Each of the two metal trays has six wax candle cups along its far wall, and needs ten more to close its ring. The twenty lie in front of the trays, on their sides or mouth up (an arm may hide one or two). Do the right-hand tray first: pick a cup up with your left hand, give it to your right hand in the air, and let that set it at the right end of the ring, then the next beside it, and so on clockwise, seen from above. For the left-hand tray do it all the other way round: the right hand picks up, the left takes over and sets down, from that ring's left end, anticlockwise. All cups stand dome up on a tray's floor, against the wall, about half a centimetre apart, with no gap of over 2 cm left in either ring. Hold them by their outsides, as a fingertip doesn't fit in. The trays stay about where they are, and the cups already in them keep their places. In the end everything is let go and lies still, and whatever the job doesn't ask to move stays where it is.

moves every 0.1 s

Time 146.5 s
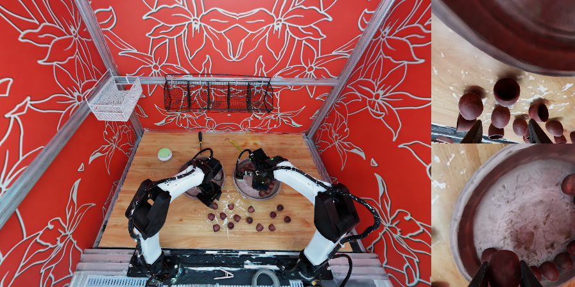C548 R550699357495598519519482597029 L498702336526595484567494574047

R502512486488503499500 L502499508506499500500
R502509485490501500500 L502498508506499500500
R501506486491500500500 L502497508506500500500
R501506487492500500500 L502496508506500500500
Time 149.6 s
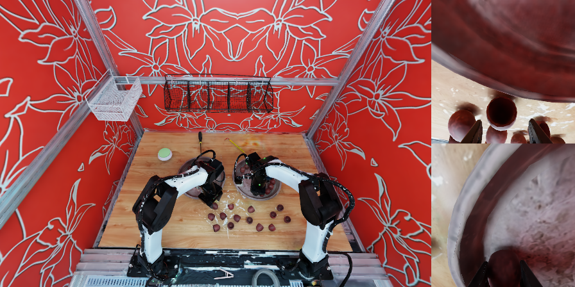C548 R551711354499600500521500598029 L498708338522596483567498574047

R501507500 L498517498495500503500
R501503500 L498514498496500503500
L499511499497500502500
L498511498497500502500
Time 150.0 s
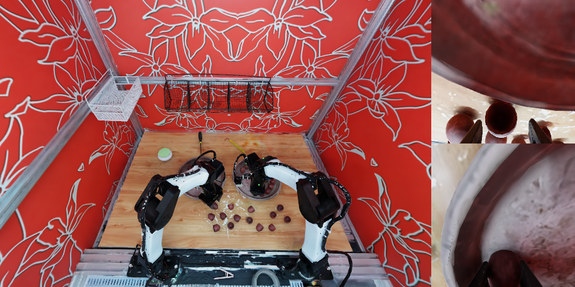C548 R551712354500600499521501598029 L499709338521596482567499574047

L498511497497500502500
L497511497497500502500
L498510497497500502500
L498507498
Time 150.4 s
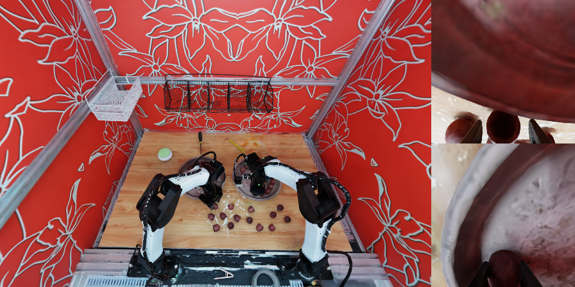C548 R551712354500600499521501598029 L498711338520596481567501574047

L499504499
hold
hold
hold
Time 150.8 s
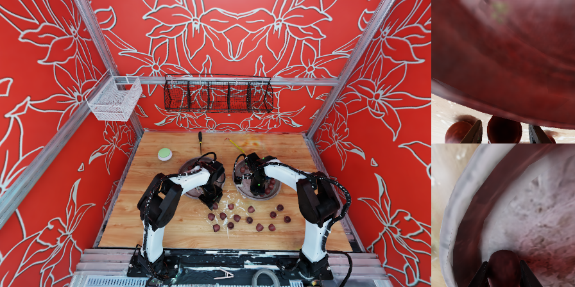C548 R551712354501600499521501598029 L498712337519596480567502574047

hold
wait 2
R499500499500500500514 L499500500500500500476
R499500499500500500509 L499500500500500500476
R500500499500500500505 L500500499500500500487
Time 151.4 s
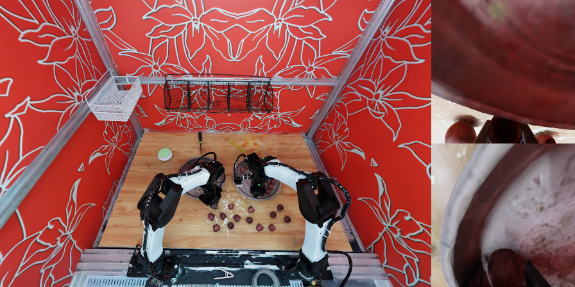C548 R551712354501600499521501598039 L498712337519596480567502574029

L500500499500500500495
L500500499500500500495
L499500500500500500495
L499500499500500500505
R500499500 L499499499
hold
R500488500503501502500 L500488499503500498500
R500478500506500503500 L500478500506500496500
R499469500509502507506 L500469500508500494500
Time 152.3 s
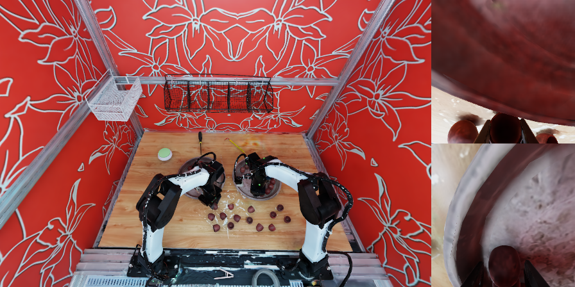C548 R551710354500600501521499598039 L498710337520596481567501574029

R497464500510503509506 L501461502510500492500
R493470499508506512511 L502466503509499493500
R489480498504508515508 L501475501507499494500
R482487494501511518505 L500482500504499494500
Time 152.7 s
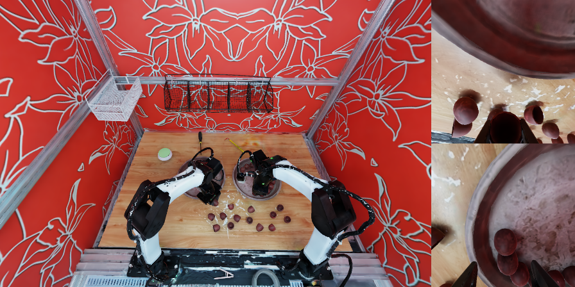C548 R551702353493599508524494597050 L498702337526596489567491574029

R474487491500513521500 L500483500504498492500
R464482487500514524500 L500476502505496488500
R457477486501515526500 L499470503506495484500
R451474484501515527500 L499465503507495481500
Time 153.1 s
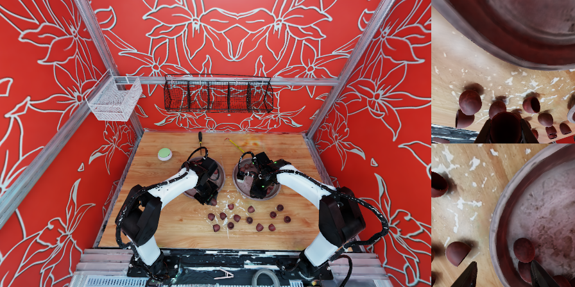C548 R545699348478597508538501593051 L496699336532594491564485575029

R448474483500515527500 L499465503508495480500
R458479488500512522500 L501472503506497484500
R459478490500512522500 L501473503506497483500
R457477489500513522500 L501472504507497482500
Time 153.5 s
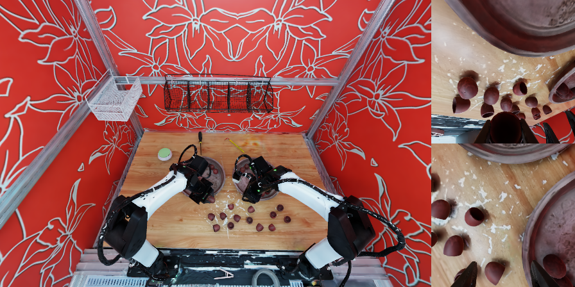C548 R533694342461591511549511586051 L494691336547588498556472578029

R463479490501510520500 L501475502506497484500
R459475489501511522500 L502472503507497483500
R458474490501513524500 L502472504508497481500
R464477493501510520500 L502478503507498484500
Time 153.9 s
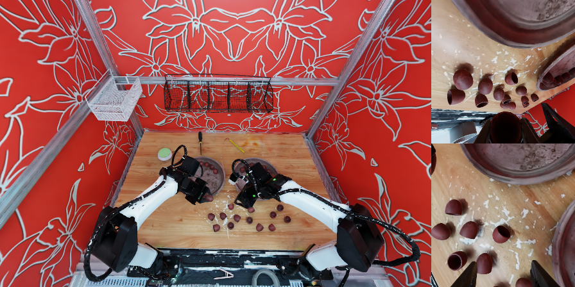C548 R525691337451586514555518581051 L492687336557582503549463579029

R463475494501511522500 L502478503507497483500
R462473496502513524500 L505478504508497481500
R460473492502514527500 L503480505509496480500
R460471493502515528500 L505480505509496479500
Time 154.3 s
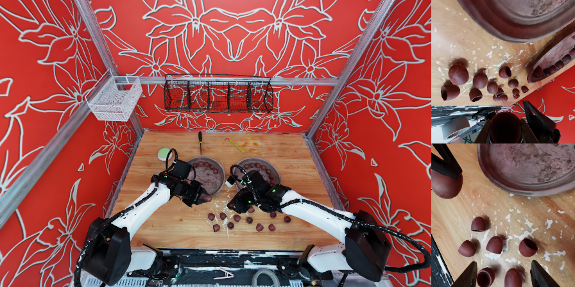C548 R517689331440578518560529574051 L490685335566574508540455580029

R469471502503513523500 L507481507509498483500
R471471506504514524500 L509482507509498483500
R474472507504514524500 L509483507509498484500
R478475505504511521500 L507484506509498486500
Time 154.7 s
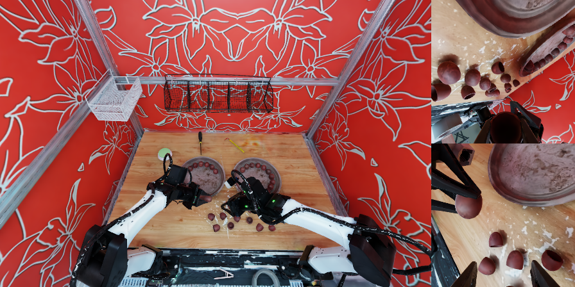C548 R510687328430567526564542565051 L491686334575565514530448580029

R478473507504512523500 L507484507509498486500
R478471509505512524500 L508484508510498486500
R481473507505511522500 L507485507509498487500
R481472508505512523500 L507485507509499487500
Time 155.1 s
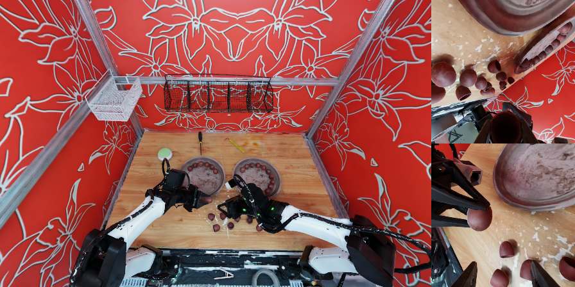C548 R507687328425559531564550558051 L491687334579559517524444579029

R481471510506513525500 L507484508509499487500
R483473509506512524500 L507485507509499489500
R484474510505512523500 L507485506508500490500
R484476512504512523500 L506483506508500491500
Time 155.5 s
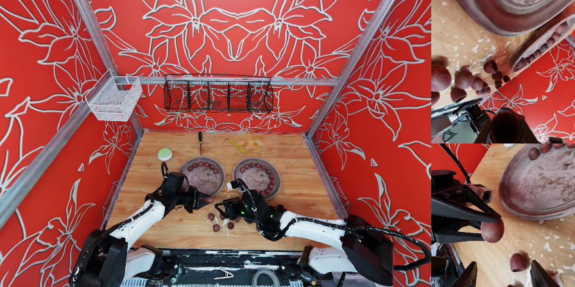C548 R503685328421546541561560551051 L492688335582553520518441579029

R487477511504509519500 L506483506508501492500
R491479509505506515500 L505483505507501494500
R493477507505504512500 L504483505507501495500
R494480505505502510500 L504484504506501495500
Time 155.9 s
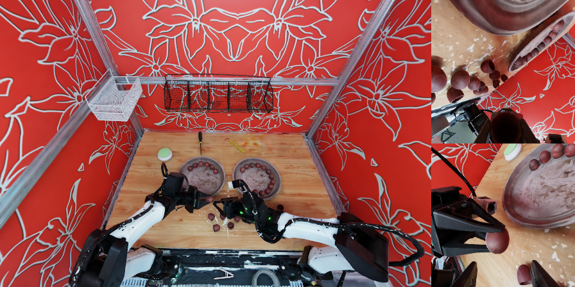C548 R502684330420539545559565548051 L492688335583551521517440578029

R494484503504501508500 L504484504506501495500
R495486502504501506500 L503486503505501496500
R495488502504501505500 L502491502504501497500
R497491502503500504500 L501496501
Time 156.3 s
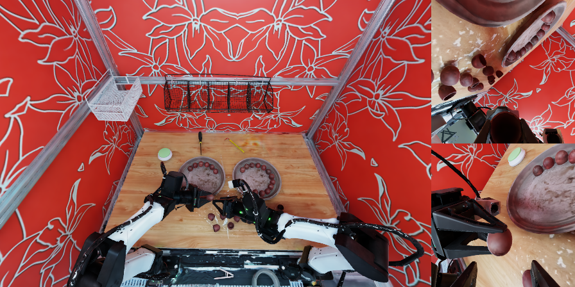C548 R501681330419534547557566549051 L493684336585547523515435575029

R498494502502500503500
R499497501
hold
L499502499
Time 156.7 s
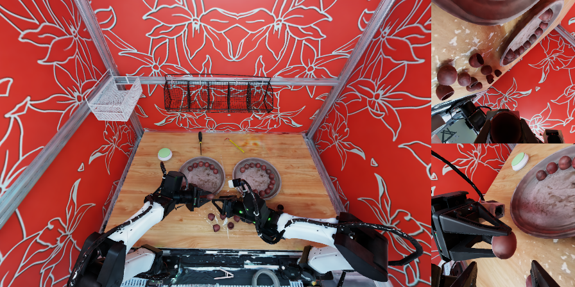C548 R500679331418532548555567550051 L494683336586546523515435574029

L499502499
hold
hold
hold
R495503503
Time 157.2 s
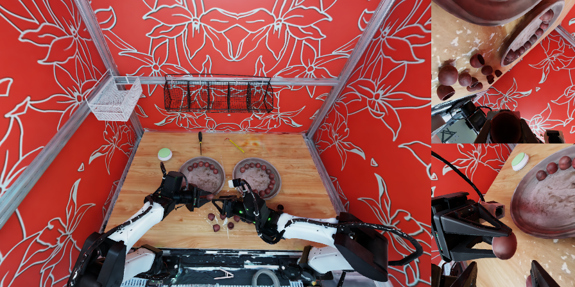C548 R500680331418532548555567550051 L493684336586546523515435574029

R490505506499500498500
R488504508
R486496508
R487491508
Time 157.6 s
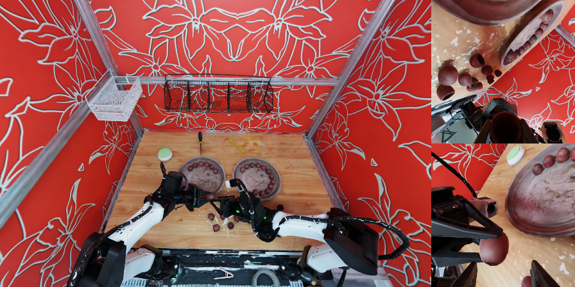C548 R498684332419536547557566549051 L493684336586546523515435574029

R488492507501500501500
R488492506
R488491506501500501490
R488493506501499501490
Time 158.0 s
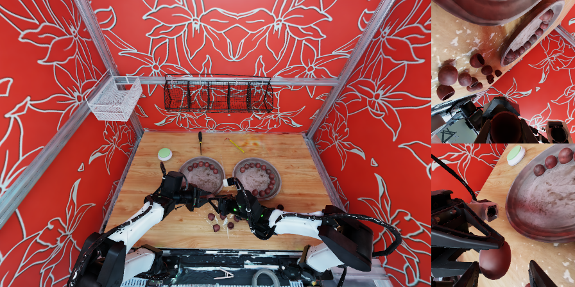C548 R496684334419536547557566549045 L493684336586546523515435574029

R490494505501499501494
R492495504
R494494502
R495494502
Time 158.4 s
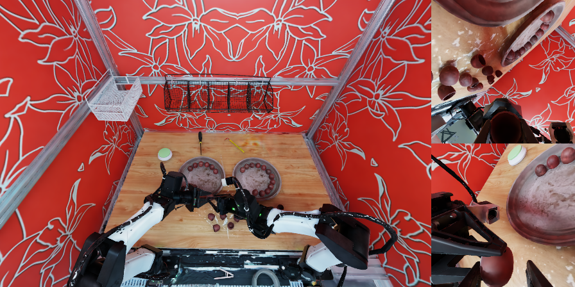C548 R494684334419536547557566549042 L493684336586546523515435575029

R495493502
R495493502
R496494502
R498496501
hold
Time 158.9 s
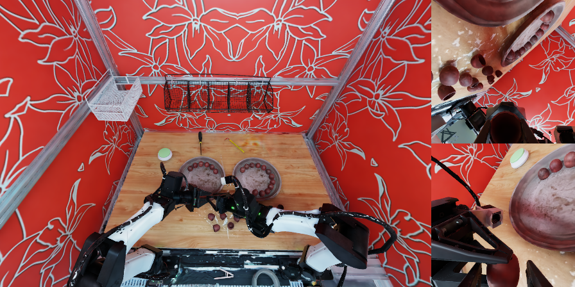C548 R493682335419535547556566549042 L493684336586546523515435575029

hold
R500501499500500499481
R500500500500500499481
R500500499500500499490
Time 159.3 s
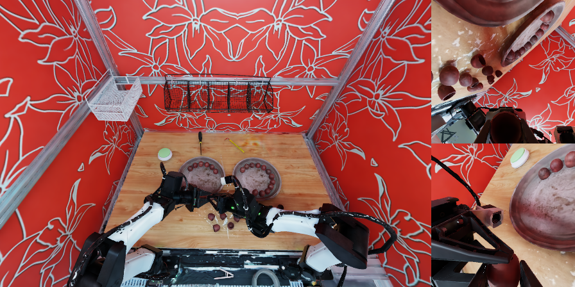C548 R493682335419535547556566549029 L493684336585546523515435575029

R500501500500500499495
R500501500500500499495
R500501500500500499495
R501501500500500500505 L501499501500500500523
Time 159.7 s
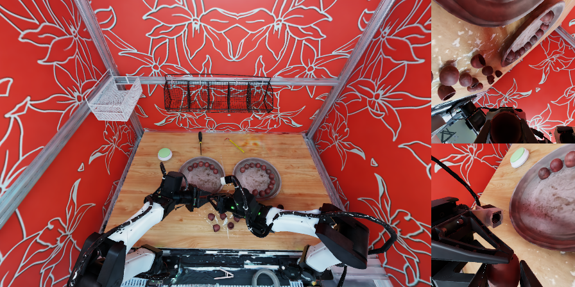C548 R493682335419535546557566549029 L493684336585546524515435575033

L501499501500500500523
L501499501500500500515
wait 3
R500499499 L499499502
L499500502
R505497497 L494502505499497500500
R510495494 L489504507499495501500
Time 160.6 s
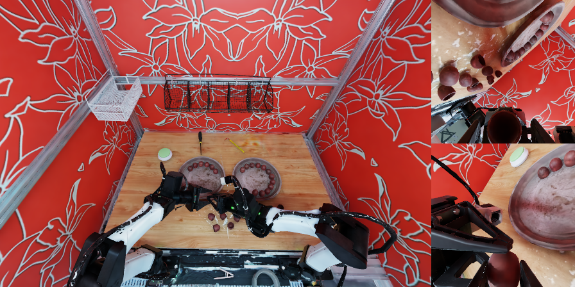C548 R493683335419535546557566549029 L493684336585546524514435575051

R514493492501501501500 L484505510499494502500
R515489491 L482506510499495502500
R512489494501500500500 L487504505503501505500
R509492496 L492501501507507506500
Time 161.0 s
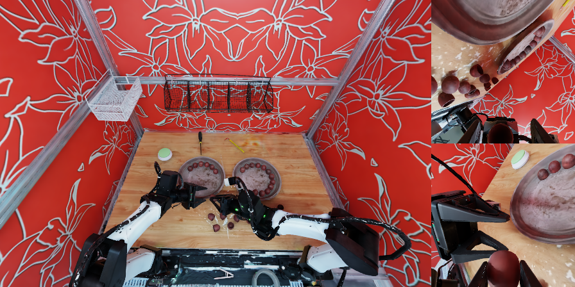C548 R497680333418534547556566550029 L488685339583548529512435575051

R509495499500498495500 L499498495512514508500
R510496501499497492500 L500499491514518510500
R513495503499495489500 L502503486515520511496
R516491507499494488500 L503505483515521511500
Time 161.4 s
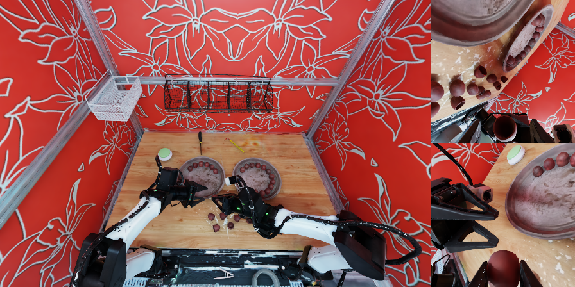C548 R500680333420540545560562551029 L488683339582551524528426561049

R523494509499493486500 L504508480515522511500
R529499509498491484500 L505509479515522512500
R535506510497490482500 L505509478516522512500
R538508510496489481500 L505510479517522512500
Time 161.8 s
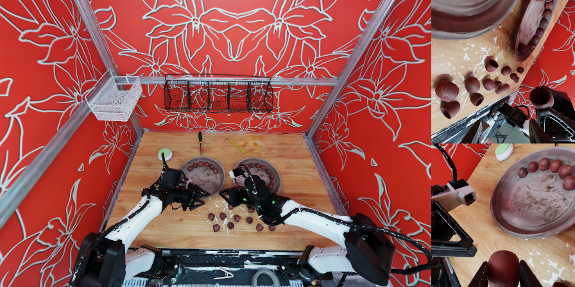C548 R508679340425552542566553553029 L490684333581556514547422541048

R540510509496488480500 L504511480517521513500
R541510508496487481500 L503510481518520513500
R529509501496488485500 L501507487514514510500
R529514501495488485500 L501507488515514509500
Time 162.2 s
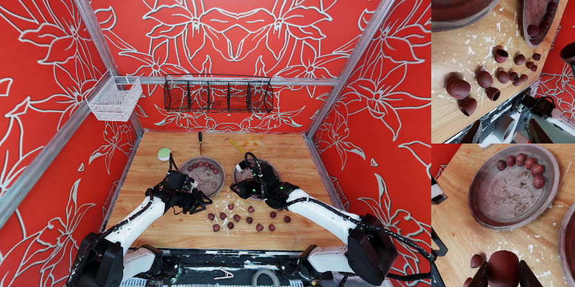C548 R520680346432564536571542557029 L492686327578562508560423520048

R531518503494488483500 L501507487516515510500
R526514502495490487500 L501507489512512509500
R528513505495490486500 L501508488513513509500
R528514504495489485500 L501510488514515510500
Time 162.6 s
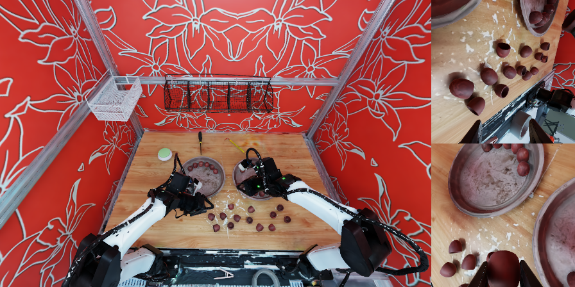C548 R528685350440574530572533561029 L493688324574567505567425502048

R530515508495488483500 L503510485517518512500
R532517508494489481500 L503511484518519512500
R529518504494488480500 L502511486519519513500
R526517503494489480500 L501512488519519513500
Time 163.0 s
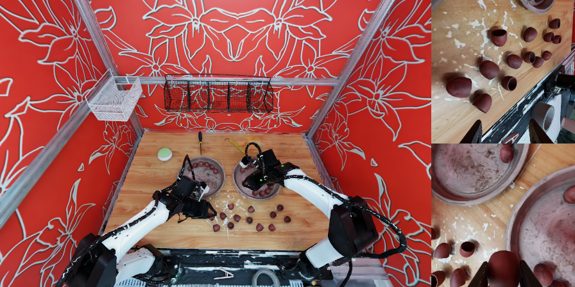C548 R535688355449583524571524567029 L496689319569572502571432480048

R524517501494490480500 L501513490519519513500
R522516500494491480500 L501513491520519513500
R518515499494492480500 L501512493520519513500
R516514497494492481500 L500512494520518513500
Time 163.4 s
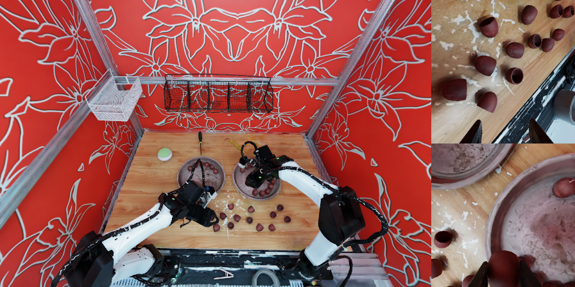C548 R539692358463591518568513573029 L498692315562578502570446454048

R513514496494493482500 L500512496520518513500
R510513493494492482500 L499512498519518513500
R507512492494493483500 L499512499519519513500
R507511492495493484500 L499513501519519513500
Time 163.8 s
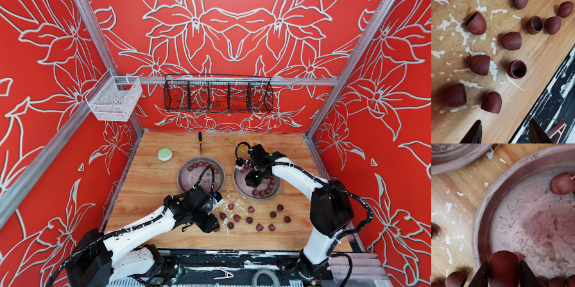C548 R541696360478596515563502578029 L500695312554584505562465430048

R507510491495495485500 L500512502520519513500
R507510491494495486500 L500511503520519513500
R507510491494496488500 L500510505520519512500
R507509492495497489500 L500509507520518511500
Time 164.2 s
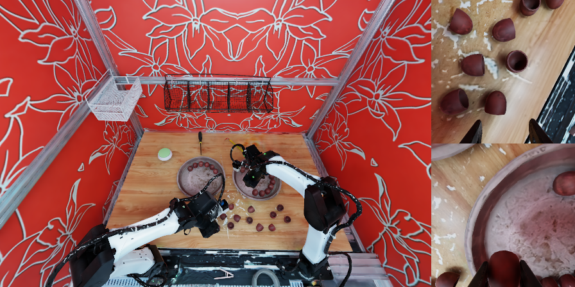C548 R541699360487598513559497580029 L500698310546588508551481416048

R507507491495498491500 L500506508516514508500
R506505491495498493500 L501506508515512507500
R505504492495498494500 L501509507513511507500
R505503491495499495500 L501509505511509506500
